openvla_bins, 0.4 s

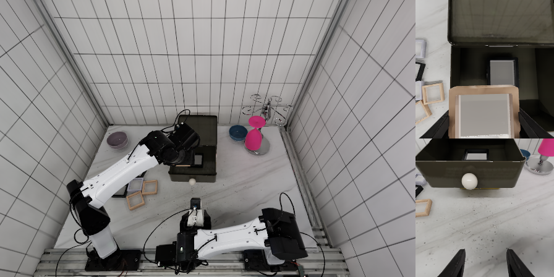R -38 277 718, 3 -31 95, 100 3 -2, 50. L -103 75 776, 5 17 98, 100 0 -5, 69. Camera 902, 0 -65 -76

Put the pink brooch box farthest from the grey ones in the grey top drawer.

128 128 128 128 128 128 139 148 126 140 126 131 131 160
